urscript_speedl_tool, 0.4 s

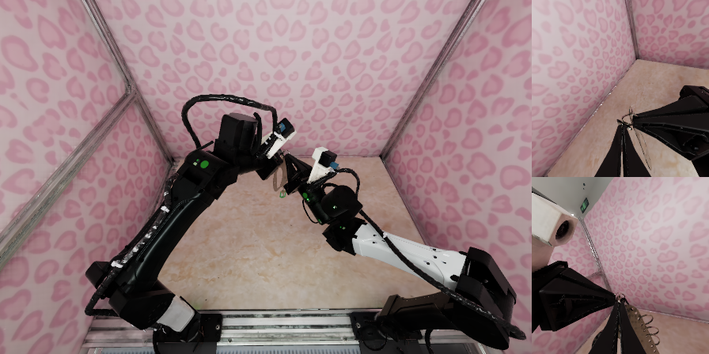R 61 406 406, -50 -31 81, 73 35 58, 2. L 30 396 416, 60 47 65, 58 31 -75, 2. Camera 800, -1 77 64, 100 1 0

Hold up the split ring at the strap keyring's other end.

speedl(in_tool([0.002, 0.005, 0.001, 0.00, 0.00, 0.06]), a=5) # right
rq_move(255) # right
speedl(in_tool([0.000, 0.000, 0.000, 0.00, 0.00, 0.00]), a=5) # left
rq_move(255) # left
